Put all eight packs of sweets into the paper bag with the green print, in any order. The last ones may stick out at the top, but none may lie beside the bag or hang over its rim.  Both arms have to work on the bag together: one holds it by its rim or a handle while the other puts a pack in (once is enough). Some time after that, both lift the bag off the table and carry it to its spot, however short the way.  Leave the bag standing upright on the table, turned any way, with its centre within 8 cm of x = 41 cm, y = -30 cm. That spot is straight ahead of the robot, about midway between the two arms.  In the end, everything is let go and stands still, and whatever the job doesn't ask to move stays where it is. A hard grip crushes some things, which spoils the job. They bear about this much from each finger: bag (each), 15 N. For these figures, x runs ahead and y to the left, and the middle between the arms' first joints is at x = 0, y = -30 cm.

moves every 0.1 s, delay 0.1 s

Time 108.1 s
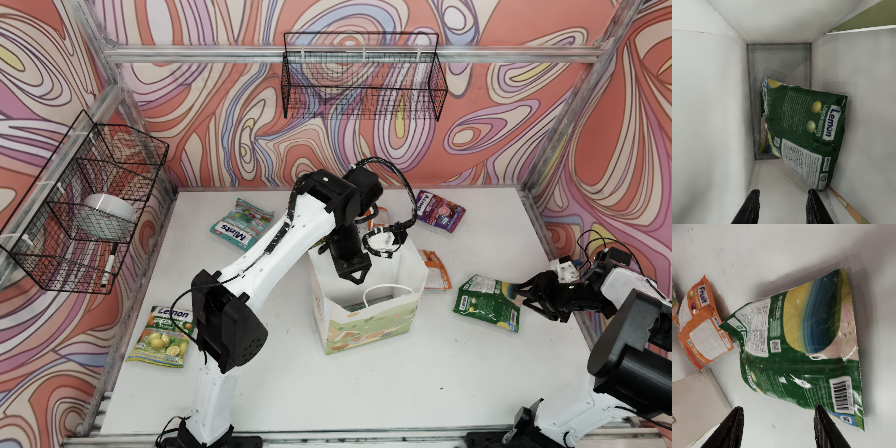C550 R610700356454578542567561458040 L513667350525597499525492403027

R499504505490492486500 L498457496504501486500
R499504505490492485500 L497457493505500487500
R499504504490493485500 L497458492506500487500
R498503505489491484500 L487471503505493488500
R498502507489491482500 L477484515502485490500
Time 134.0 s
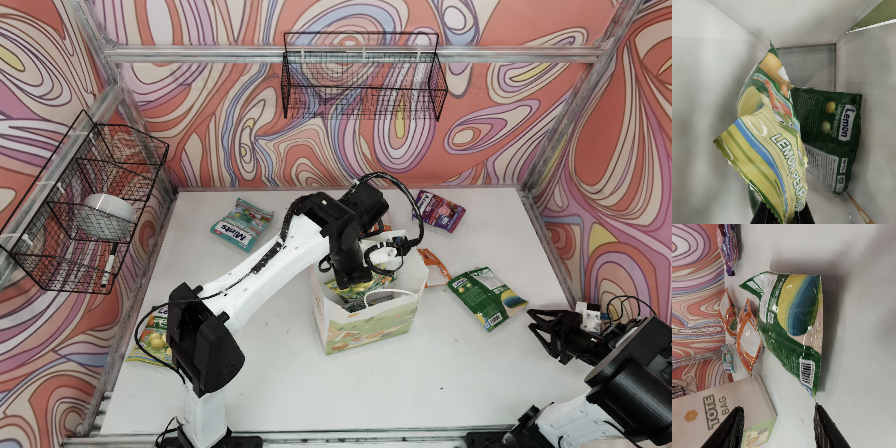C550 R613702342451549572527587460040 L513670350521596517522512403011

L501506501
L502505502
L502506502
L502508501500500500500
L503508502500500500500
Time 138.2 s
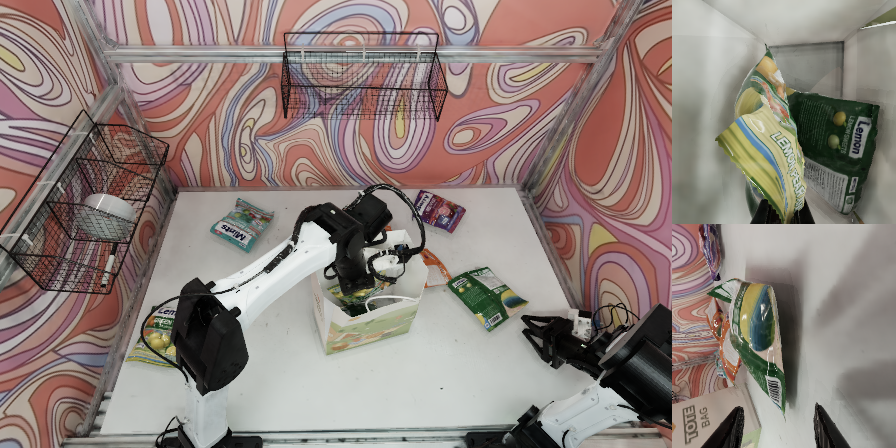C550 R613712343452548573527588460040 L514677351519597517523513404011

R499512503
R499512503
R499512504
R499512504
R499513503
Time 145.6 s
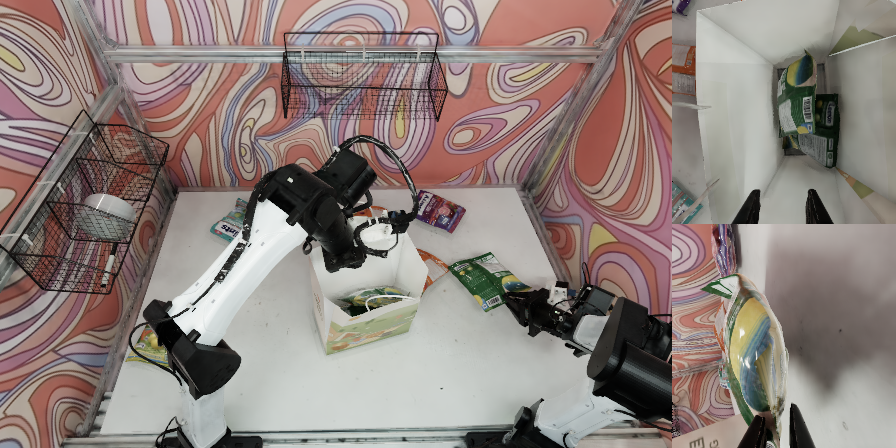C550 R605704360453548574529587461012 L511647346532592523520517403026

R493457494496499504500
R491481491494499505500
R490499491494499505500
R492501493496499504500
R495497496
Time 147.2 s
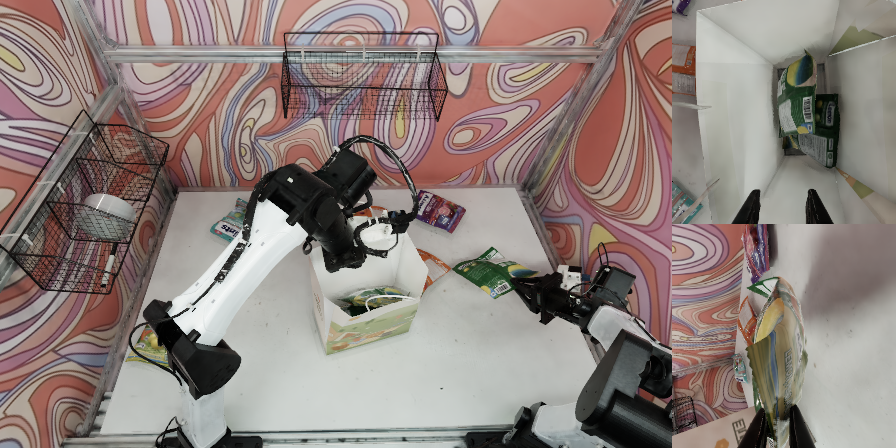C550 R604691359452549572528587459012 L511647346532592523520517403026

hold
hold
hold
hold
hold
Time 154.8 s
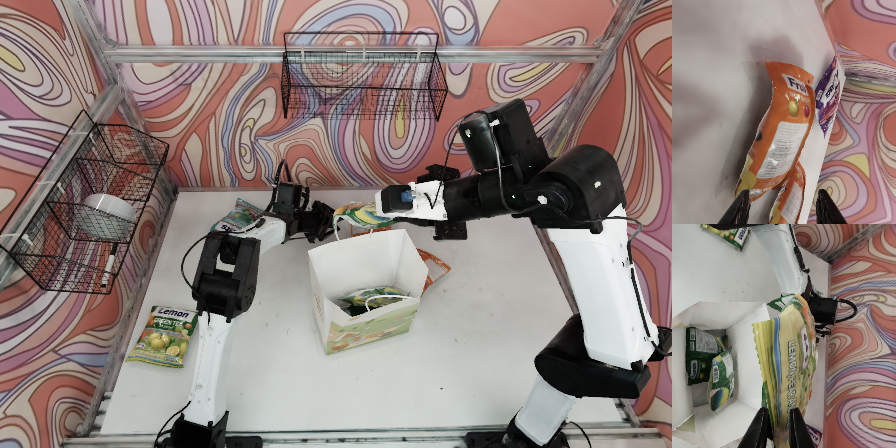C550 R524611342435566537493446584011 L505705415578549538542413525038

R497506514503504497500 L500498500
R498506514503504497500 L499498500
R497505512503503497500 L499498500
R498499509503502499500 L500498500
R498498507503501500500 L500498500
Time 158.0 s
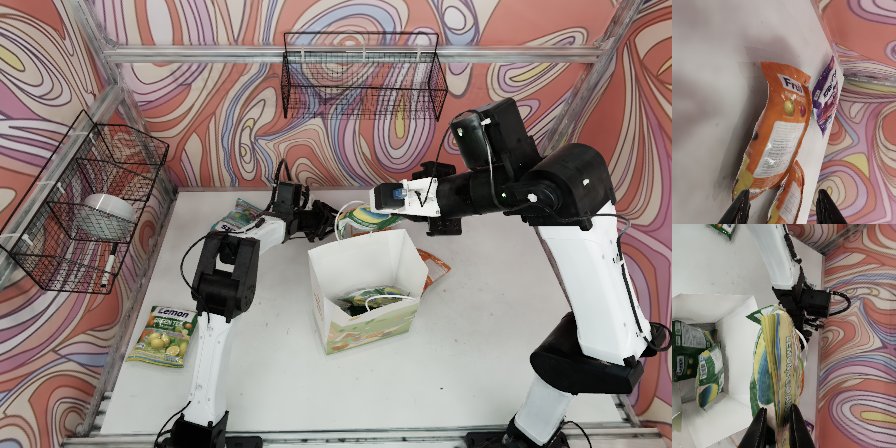C550 R524611345438567541494443582011 L505704415578549539543413524038

R499504501
R500503501
R500503501
R500505496493497503500
R501507492487493507500
R500520494486494504500
R500529498488496500500
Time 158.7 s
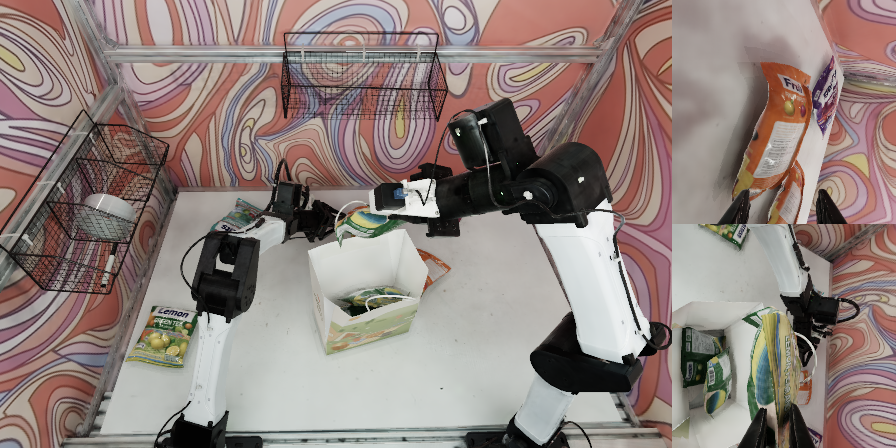C550 R523614344435568534492449586011 L505704416578549539543413524038

R497533500493497497500
R495529504498498497500
R497514505
R496515507504500498500
R496518509504500497500
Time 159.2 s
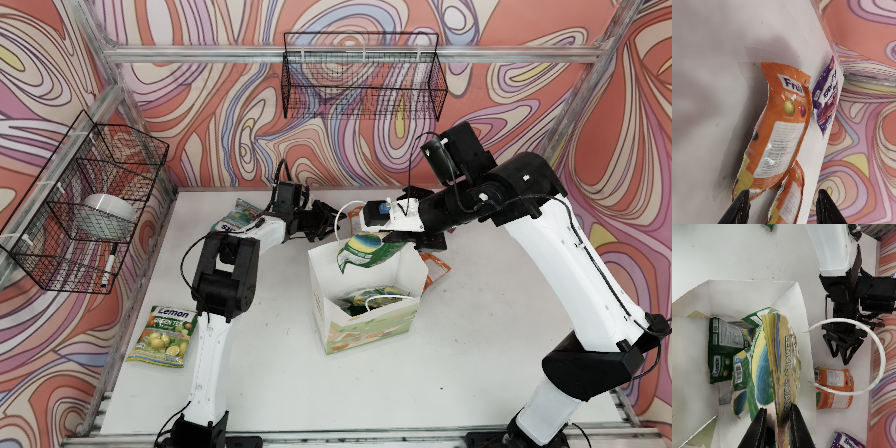C550 R522631346440577522488464592011 L505704416578549539543413524038

R498515507504501497500
R499521509504501495500
R498524511504502495500
R499519509504502496500
R499519509504502496500
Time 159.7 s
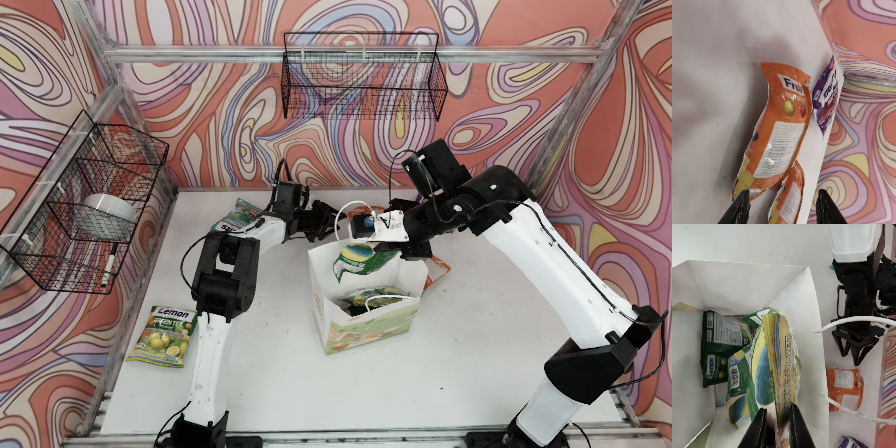C550 R519643349445581521486466593011 L505704416578549539543413524038

R499517509504502496500
R499520508503502496500
R501513506503502497500
R501511506503502497500
R501509505502502497500
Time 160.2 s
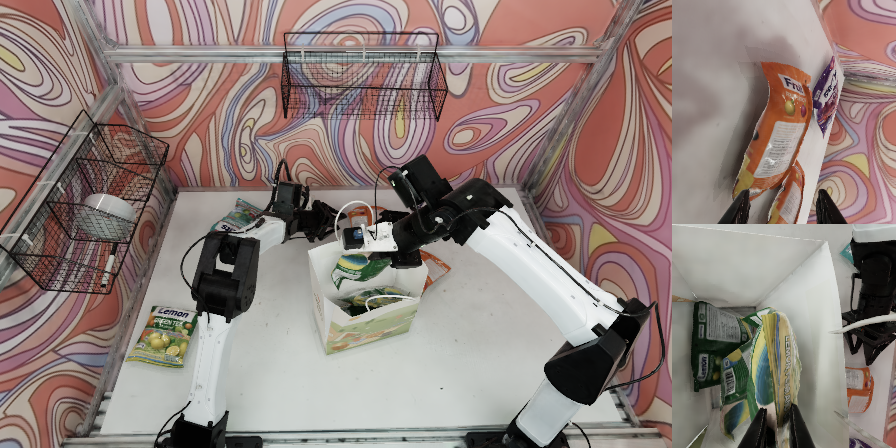C550 R518651351449583522485466593011 L505704415578549539543413524038

R501511504501502497500
R502512503500502497500
R502513503500502497500
R502512503500502497500
R501512503500502497500
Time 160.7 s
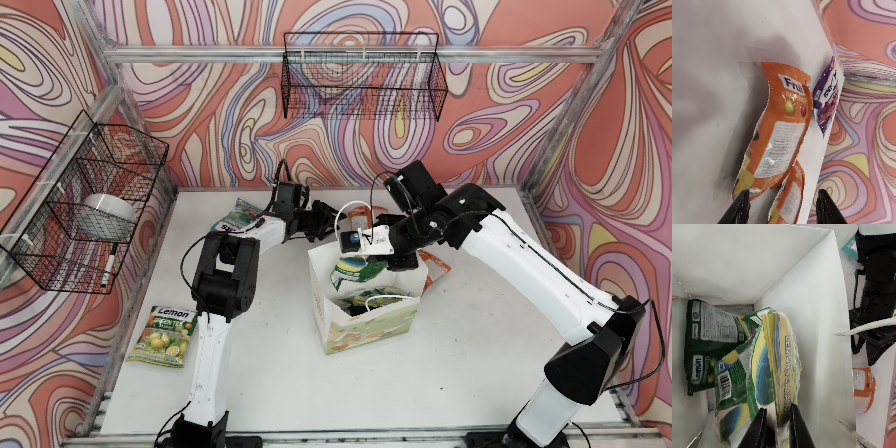C550 R517655352450583522484466593011 L505704415578549539543413524038

R501511503500502496500
R502510503500502496500
R503509503500502497500
R503508503500502497500
R504507502499502497500
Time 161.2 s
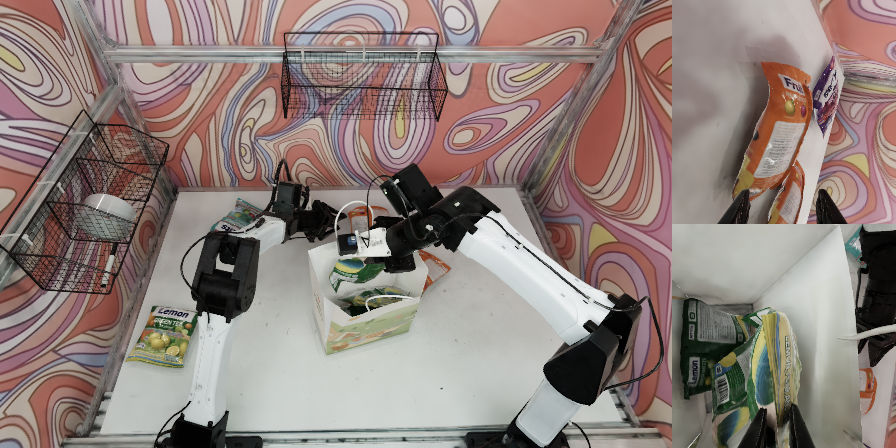C550 R516657352450584523484465593011 L505704415578549539543413524038

R504505502500502497500
R504505502500502497500
R503505501
R503505500
R502504500
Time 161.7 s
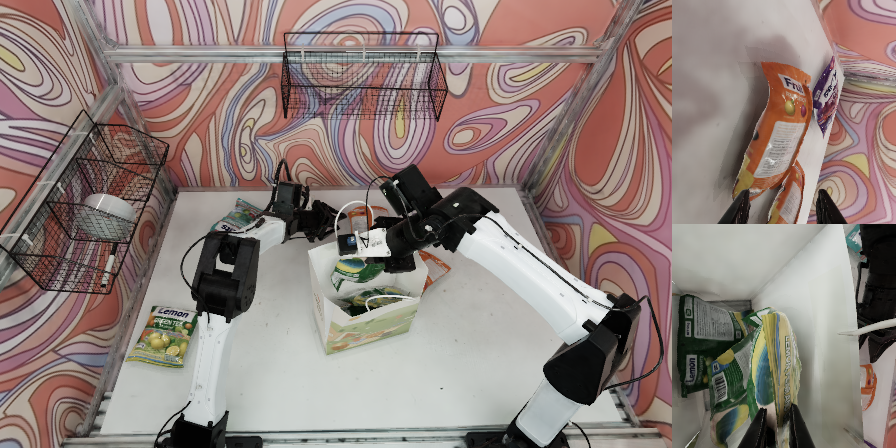C550 R517657353452584524485465593011 L505704415578549539543413524038

R501503499
hold
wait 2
R500503499
R500506499499500499500
R499507500
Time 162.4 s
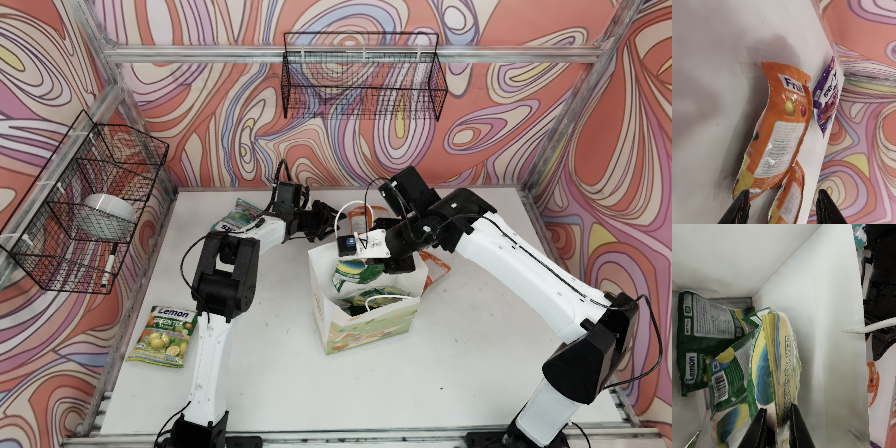C550 R517659353453585524485466593011 L505704415578549539543413524038

R498506501
R498507502500500500500
R497507503
R497507503500500500500
R497508503
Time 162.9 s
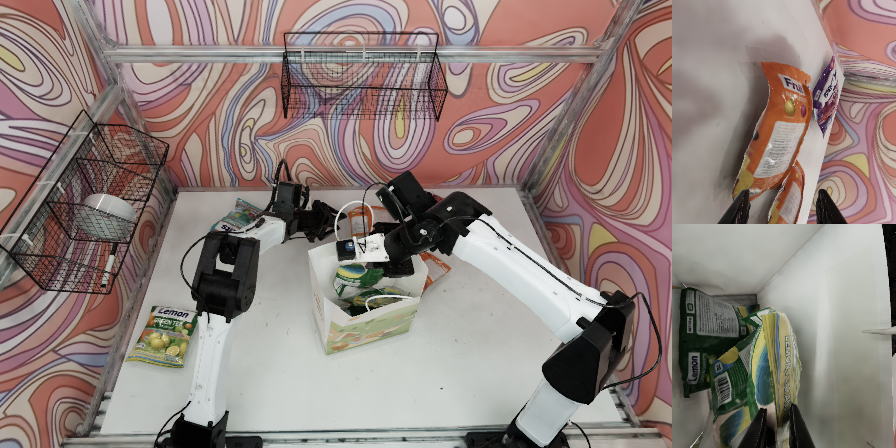C550 R517662352455586522485468593011 L505704415578549539543413524038

R497508503500500499500
R497508502
R497508502
R497507502500500500500
R498508502
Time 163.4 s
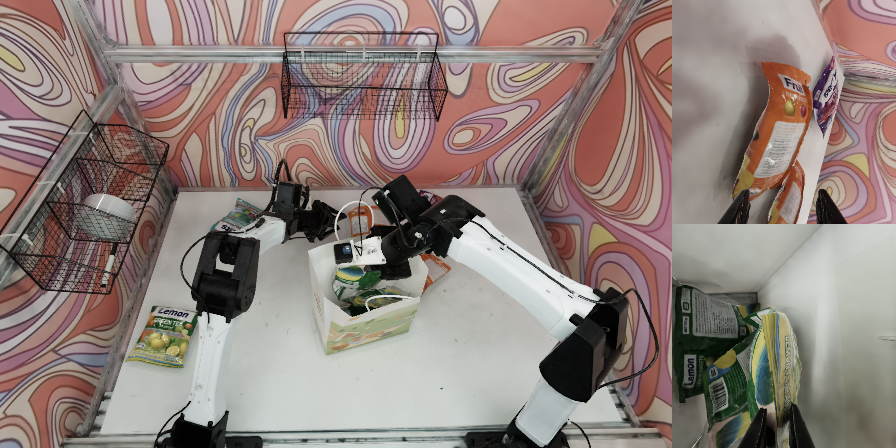C550 R516665353456587522484468593011 L505704415578549539543413524038

R498509501499500499500
R498510500
R498510500
R498511499498500499500
R498511499
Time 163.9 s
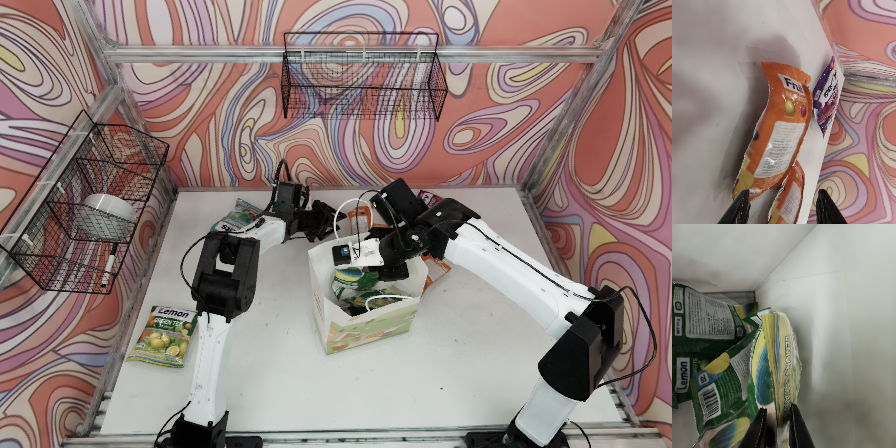C550 R516668354456587523484468593011 L505704415578549539543413524038

R499512499497500499500
R499513498497500498500
R499513498497500498500
R499514497497500498500
R500515497497500498500
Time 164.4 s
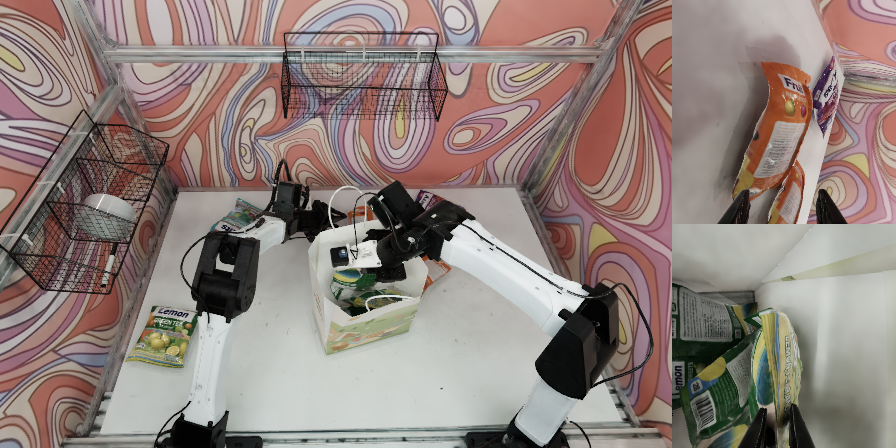C550 R515670355457587523484468593011 L505704415578549539543413524038

R500515497497501498500
R501516498496501497500
R502518498496501497500
R503520498496501496500
R503522498495501496500
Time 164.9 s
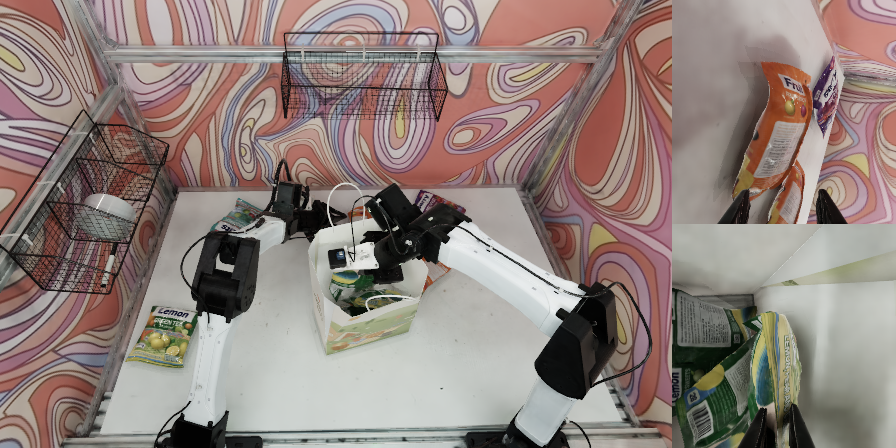C550 R514671355456587523484467593011 L505704415578549539543413524038

R505525497495501495500
R506526497494502495500
R506528497494502494500
R508530496493502493500
R509531496493502493500
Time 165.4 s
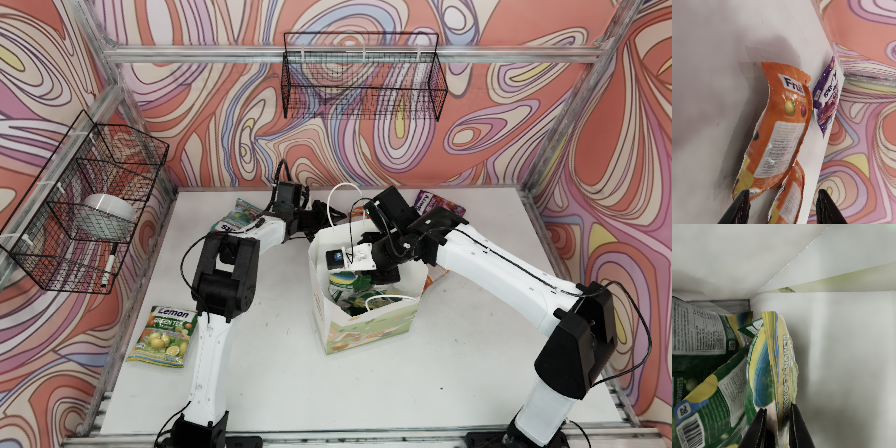C550 R512672355454586524484465592011 L505704415578549539543413524038

R509533496492503492500
R510534496492503492500
R510533496492503492500
R500500500500500500500
R500500500
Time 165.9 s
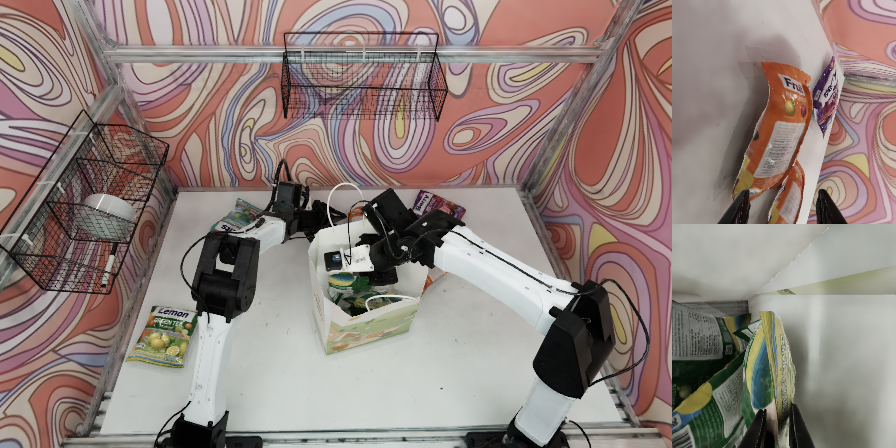C550 R511674356454585524484465592011 L505704415578549539543413524038

hold
hold
R501501498499500500506 L503512500500504499500
R502501496500500500506 L505525500501508497500
R502501494500500499512 L508532500501510497500
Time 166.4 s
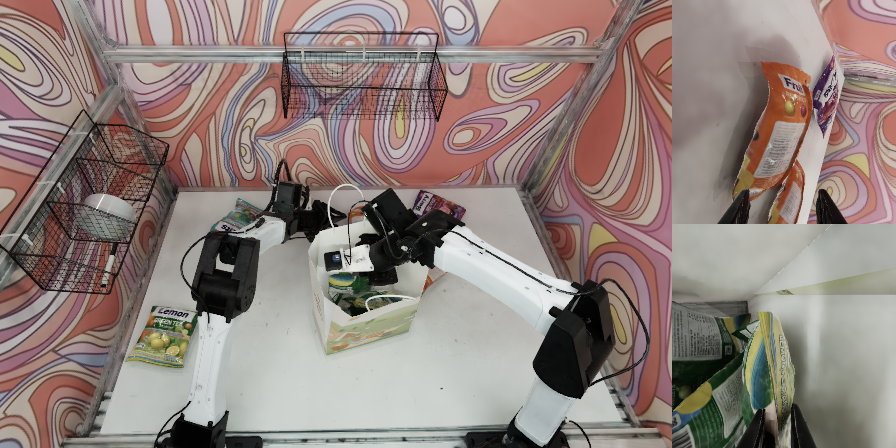C550 R511674356454585524484465592014 L505704415579549538543413523038

R503501493500500499508 L510537501501510496500
R503490494500500500508 L511531502501508497500
R504481495 L512519504503506497500
R509468495 L514508507504504497500
R513455496500501501500 L516504508504504497500
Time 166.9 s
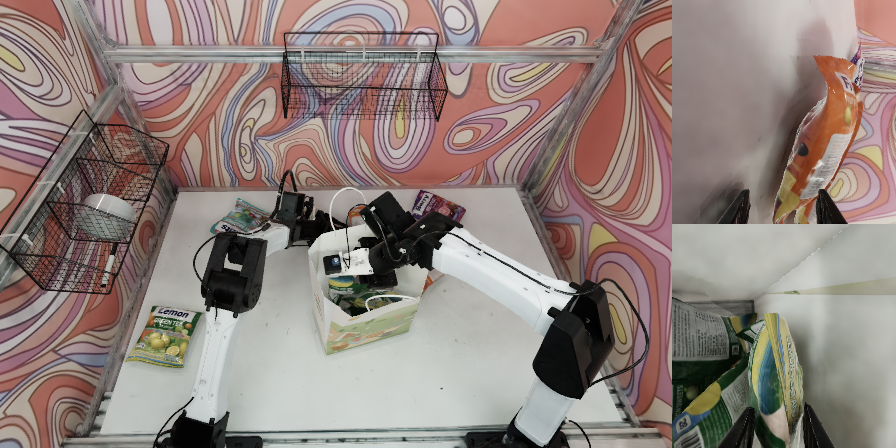C550 R511674354455586523483467593027 L507715415581549532543413523038

R518448495500501503500 L518505507503503497495
R523447492499501503500 L519508506502503498495
R524458490499500503500 L515511504501502498495
R520457488500499504500 L513511505500502498494
R515459486500497505500 L511511505500501498495
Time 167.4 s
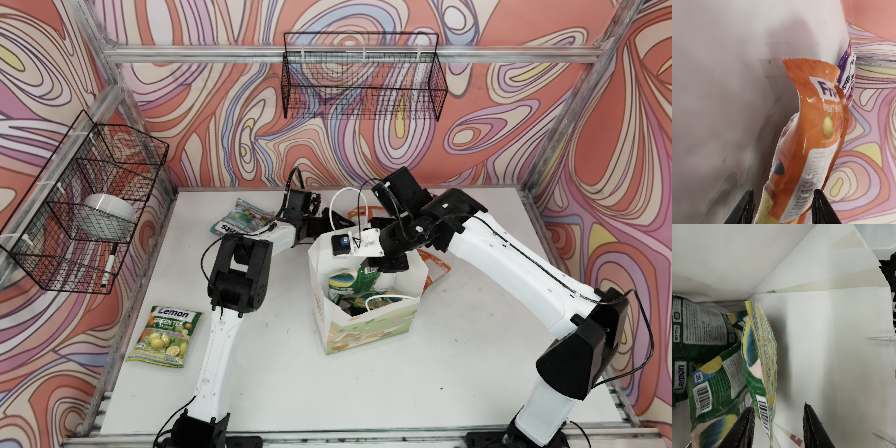C550 R515659355453585525486465593027 L512714417583547531543412518032

R511458487501497506500 L510511506
R510464488501497505500 L509511504
R509474489501498504500 L512511506499500499495
R508482491500498503500 L514511507500500499495
R507487493500498502500 L516510507500500499494
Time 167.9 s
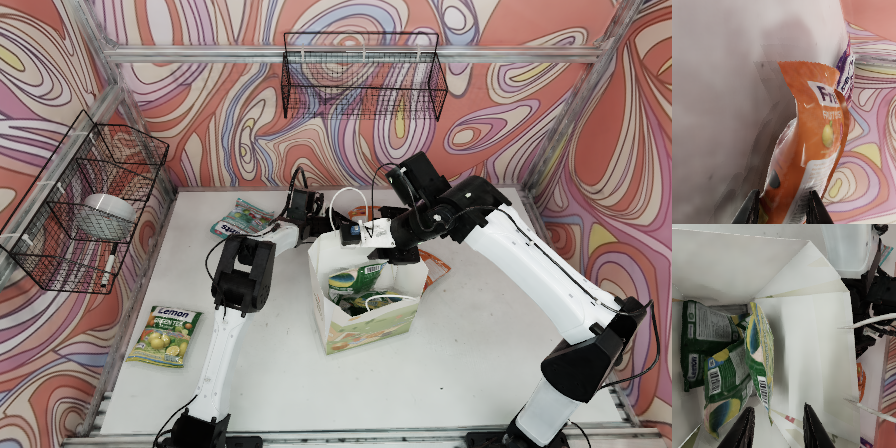C550 R517650352450583525487464592027 L515714418583546531542411518026

R506487495501498502500 L516511505499500500494
R505486496501498503500 L514509505499500500494
R504486496502498503500 L512507506499500500495
R504488496501499503500 L510506505
R502491496 L510507505
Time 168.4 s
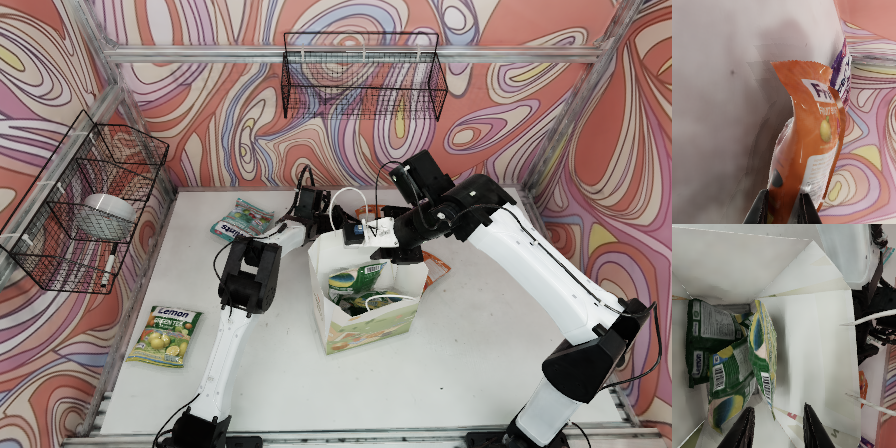C550 R518648352449583524486464592027 L519714420583545531542411517016

R501494498 L509509503
L507511502
R500502501 L505513501
R500503501 L504513501
R500503501 L504512502
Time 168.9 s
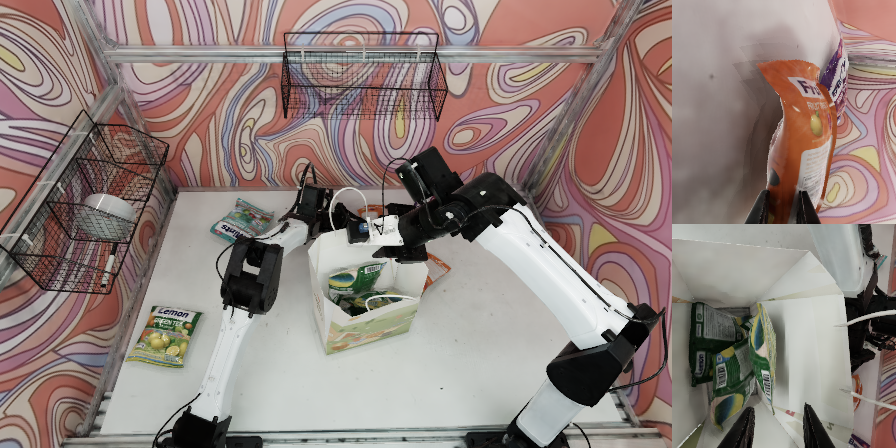C550 R519646351447581525486463592027 L521713421583545531542411517016

R500503501 L503510501
R500503501 L503505500
R500503501
R499503501
R499503501
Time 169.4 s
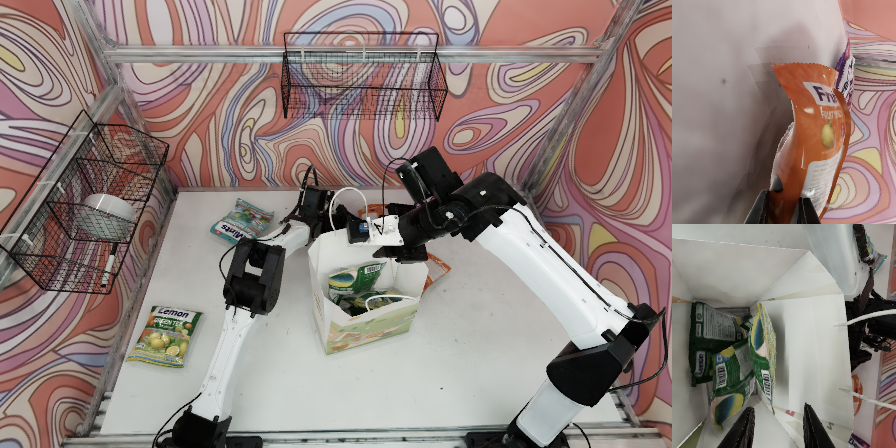C550 R519646351447581525486463592027 L522715421583546531542411518016

R499503501
R499503501
R500503501
R499503501
R500503501
R499503501
R499503500
R499503501
R500502501
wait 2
L499500501500500500493
L499500501500500500493
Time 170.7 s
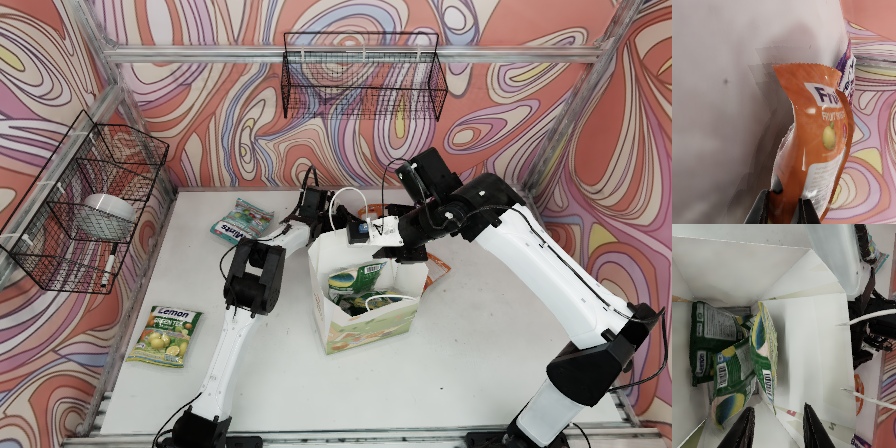C550 R519646351447582524486464592027 L522716421583546531542411518014

L500500500500500500495
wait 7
L499489500
L499479500
L499458500
L499438500
